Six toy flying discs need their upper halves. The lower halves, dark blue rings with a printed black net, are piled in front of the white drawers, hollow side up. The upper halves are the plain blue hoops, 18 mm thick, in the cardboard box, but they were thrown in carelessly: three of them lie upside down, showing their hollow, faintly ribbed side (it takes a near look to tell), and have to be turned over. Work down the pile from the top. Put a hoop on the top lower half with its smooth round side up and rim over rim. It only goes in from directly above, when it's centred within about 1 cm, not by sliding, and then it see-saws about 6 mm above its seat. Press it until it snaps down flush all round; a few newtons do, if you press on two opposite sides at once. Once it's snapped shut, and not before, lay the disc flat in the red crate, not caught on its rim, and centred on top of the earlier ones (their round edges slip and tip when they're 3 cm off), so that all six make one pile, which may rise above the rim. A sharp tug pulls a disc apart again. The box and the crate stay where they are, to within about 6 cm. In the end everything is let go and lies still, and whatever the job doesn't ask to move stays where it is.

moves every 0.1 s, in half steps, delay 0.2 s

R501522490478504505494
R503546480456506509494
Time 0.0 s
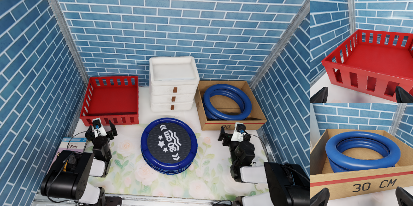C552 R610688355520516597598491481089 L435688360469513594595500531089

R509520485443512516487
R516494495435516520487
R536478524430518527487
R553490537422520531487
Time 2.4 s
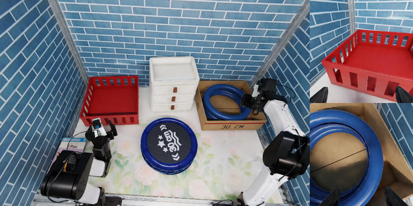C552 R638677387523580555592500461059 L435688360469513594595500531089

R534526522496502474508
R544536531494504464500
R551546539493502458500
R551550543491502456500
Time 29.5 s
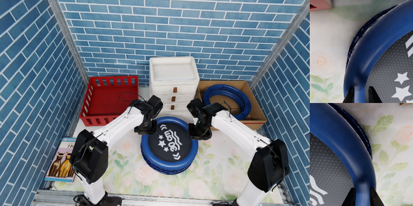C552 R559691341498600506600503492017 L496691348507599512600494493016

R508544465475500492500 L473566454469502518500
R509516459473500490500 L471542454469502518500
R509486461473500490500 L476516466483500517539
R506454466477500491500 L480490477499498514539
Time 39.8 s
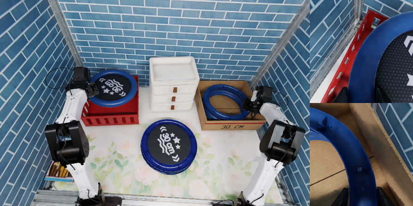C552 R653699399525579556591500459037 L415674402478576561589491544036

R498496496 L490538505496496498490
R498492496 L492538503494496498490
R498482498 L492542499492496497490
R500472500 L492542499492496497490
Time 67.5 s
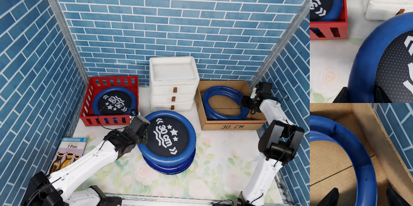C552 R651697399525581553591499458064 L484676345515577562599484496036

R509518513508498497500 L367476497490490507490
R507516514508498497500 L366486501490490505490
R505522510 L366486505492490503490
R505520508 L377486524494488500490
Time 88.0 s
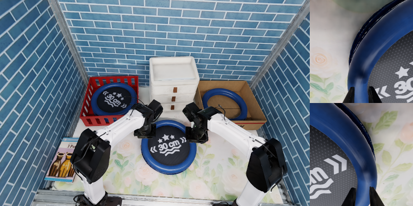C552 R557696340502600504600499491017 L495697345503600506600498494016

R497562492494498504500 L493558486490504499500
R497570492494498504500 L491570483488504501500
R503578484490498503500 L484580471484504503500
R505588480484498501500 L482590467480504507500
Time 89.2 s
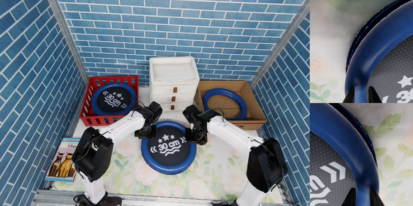C552 R558699341501600508600500491017 L496700347505599509600496494016

R517466491490498499500 L484498477492502507500
R532456496492498497500 L483492479496502506500
R559450520500500496540 L485482489514500503539
R579446541510500495540 L486474497530500502539
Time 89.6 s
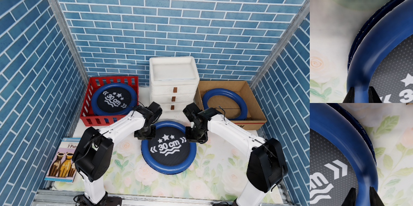C552 R558694342501600508600500491017 L495700345503600506600497494016

R605450567522504493523 L488464505552498499521
R620450588533504490500 L499454516570496495500
R629452598539504489500 L501456518576496493500
R629452608544504491500 L501460522576494491500
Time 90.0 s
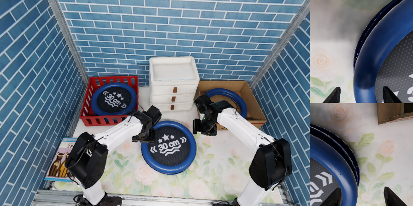C552 R574690351504599513599498484057 L492698343501598522600501493055

R628456612542502491500 L499470518564496492500
R626460614542502491500 L499474516554496494500
R626472616538502492500 L501478514538496496500
R626490616533502490500 L499482510526498496500
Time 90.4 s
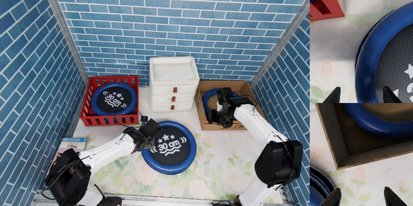C552 R596684366509595531597499476057 L492697341503587549600502491055

R626496614531502490500 L499484508518498495500
R624494614534502492500 L496486504512498495500
R620488614534502494500 L498486502510498495500
R618486615534502494500 L498486502508498497500
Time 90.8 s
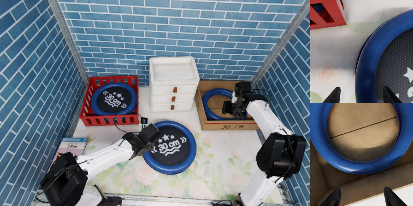C552 R618685382516589542595497469057 L492696342503584555600502492055

R603496603528500494500 L498486502508498497500
R592506590524498496500 L496488500508500497500
R567512570516496497500 L496488500508500497500
R550516555512496499500 L498490500506500498500
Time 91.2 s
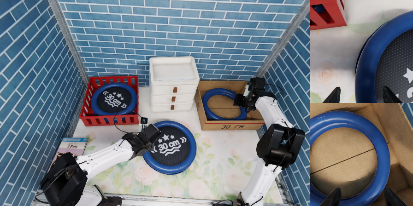C552 R638686397522583551593499463057 L492696342503583556600502492055

R529510538510494499500 L500492502
R518506529508494499500
R505498522508494499500
R501494520508494499500
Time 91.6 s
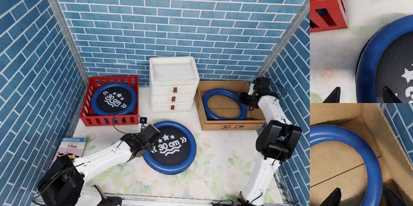C552 R646690402523582553592499461057 L492695342504582558600501493055

R497492516506494500500
R497494514506494500500
R497494514506494502500
R499498512504494502500
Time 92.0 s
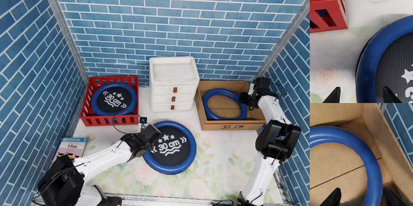C552 R646690402523581553592499462057 L492695342504581558600501493055

R499498510504496502500
R499498508
R498498504
hold
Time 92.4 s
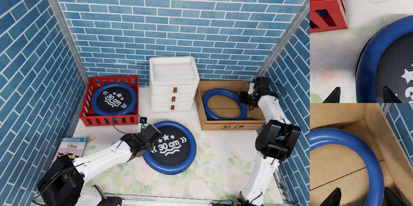C552 R646690404521581555593500464057 L492695342504581558600501493055

hold
hold
hold
L506502502501500492500
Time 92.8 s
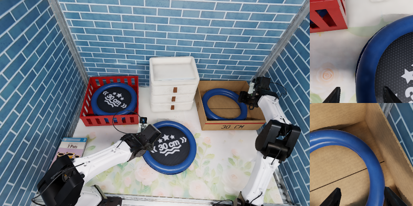C552 R645690404521580556593501464057 L492695342504581558600501493055

L514504505503502484500
L520510507502504472500
L527514508502506462500
L527520508501504452500
L527522510503504448500
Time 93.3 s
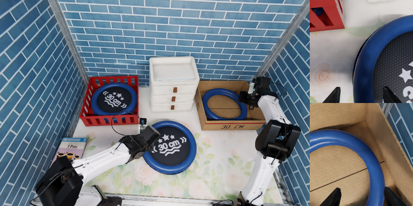C552 R645690404521580556593501464057 L492696342509580559600495492055

L525524510503504452500
L523524511503504456500
L521522511502502466500
L517520509502502474500
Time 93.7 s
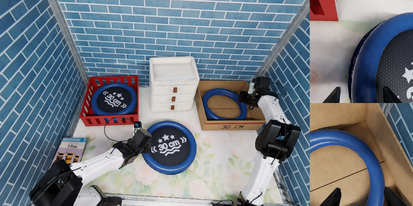C552 R645690404521580556593501464057 L492703342523578558597477492055

L515516509501502482500
L510522505499502490500
L508520501496502494460
L504520498494502498460
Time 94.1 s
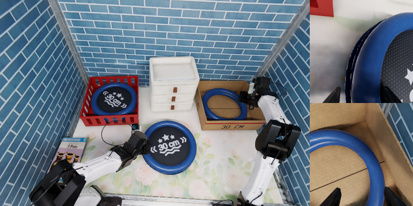C552 R645690404521580556593501464057 L492706342531574560594467492055

L495524490490500503464
L495522490490502505465
L493522490490502505465
L493520488490502505465
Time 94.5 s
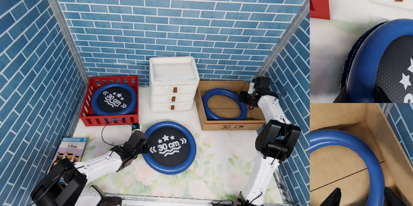C552 R645690404521580556593501464057 L494706343533572561593464491035

L493516488488502505490
L491514487488502507490
L491502485488502507490
L491492485486502507490
L493478488488502505490
L497468492492502503490
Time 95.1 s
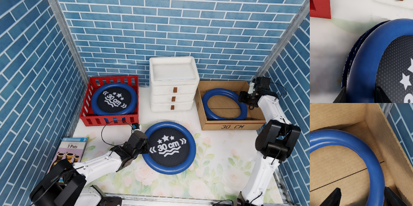C552 R645690404521580556593501464057 L493705342532574560594465492035

L502466500
L509462507500502496490
L513466511504502494490
L515470513506502494490
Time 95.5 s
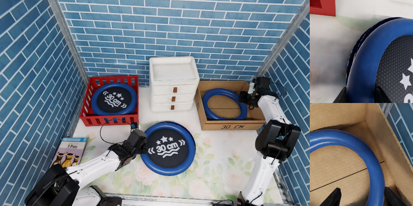C552 R645690404521580556593501464057 L491703340529577556595468494035

L515472513505502492490
L515472515505502492490
L515472515505502492490
L517472515505502492490
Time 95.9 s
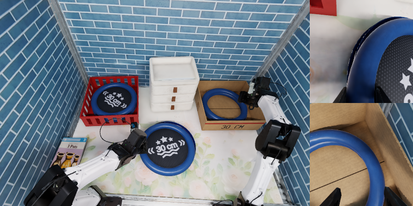C552 R645690404521580556593501464057 L491702340529578556595469494035

L515474515505502492490
L513480511506502494490
L509488507504502496490
L506494504
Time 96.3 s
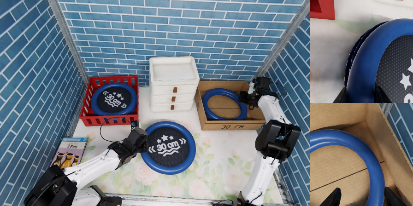C552 R645690404521580556593501464057 L492700341530576557594468493035

L506494504
L504494504
L502496504
L502496504
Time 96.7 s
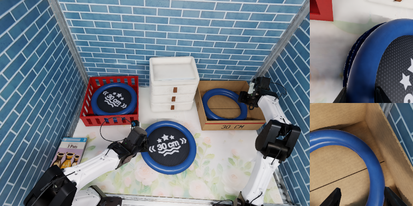C552 R645690404521580556593501464057 L493699342531576557594467492035

hold
hold
hold
hold
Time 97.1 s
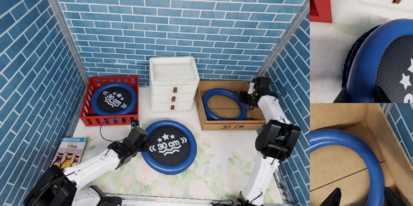C552 R645690404521580556593501464057 L493699342532575558594466492035

hold
R508504501501502492516 L496498494496500502490
R514508503501502484516 L493496490494500504490
R522522503500506474508 L479478487492498505490
R530524504500506466500 L465464482488496507490
R528534504499506460500 L437442484488492507490
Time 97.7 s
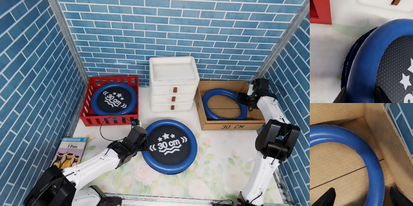C552 R647694403524581553593496463073 L493696342532575558594466492035

R526538506497506458500 L417430485488490507490
R523536509498504462500 L387434489490486507490
R521534511500504468500 L371444488490484507490
R519534509498504476500 L357464491490482505490
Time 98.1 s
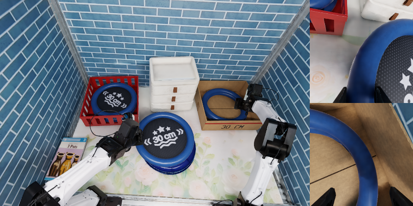C552 R649701401536579549591482462073 L484683345530573562593464498035

R514534507499502482500 L353476496490482505490
R511528507499502486500 L354486510492480503490
R506522506501500490500 L359486523494478500490
R505516508501500492500 L375494550496478498490
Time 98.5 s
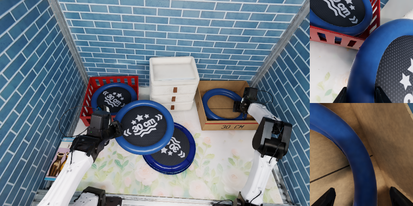C552 R651708400545577546588472462073 L454671348515571569592464517035

R503514508 L389502577496476498490
R503510508 L411520608498476496490
R502510506 L424524631500474496490
R500510506 L431526645504474496490
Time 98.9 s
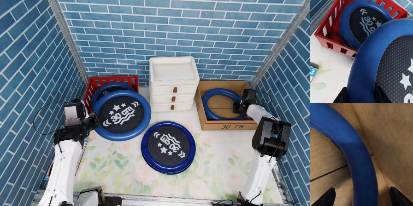C552 R651709400546576546588471462073 L433669356502571570588465533035

R500508506 L430524649504470496490
R500506506 L433530637506470498490
R500508506 L440540622504472498490
R500506506 L456552589502478498490
